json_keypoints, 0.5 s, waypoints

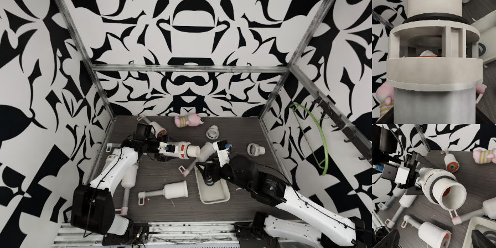R 211 -46 309, 64 64 -43, 53 -76 -37, 79. L 325 85 221, 18 -85 -49, -85 12 -51, 72. Camera -91 66 900, 65 -5 -76, -3 -100 4
{"right": {"points": [134.5, -123.6, 360.0, 184.7, -8.4, 327.4, 236.7, -84.1, 290.5]}, "left": {"points": [302.9, 187.1, 280.6, 285.6, 90.4, 197.8, 363.5, 79.6, 245.1]}}

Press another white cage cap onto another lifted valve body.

{"right": {"points": [110.4, -163.2, 342.3, 201.4, -86.9, 289.3, 205.1, -180.7, 255.0]}, "left": {"points": [352.9, 123.2, 235.5, 363.6, 38.6, 142.6, 434.8, 55.7, 167.4]}}
